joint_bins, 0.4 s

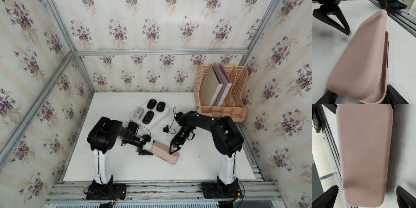R joints 28 116 73 -62 -40 -33, 216 -60 59, -47 49 -74, 65 -37 -66, 89. L joints -18 118 47 -8 65 79, 244 63 12, -21 -89 -41, -97 23 0, 72. Camera -127 49 895, 64 -1 -77, -1 -100 0

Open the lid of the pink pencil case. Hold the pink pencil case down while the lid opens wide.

159 85 108 153 176 170 254 128 128 128 128 128 128 196
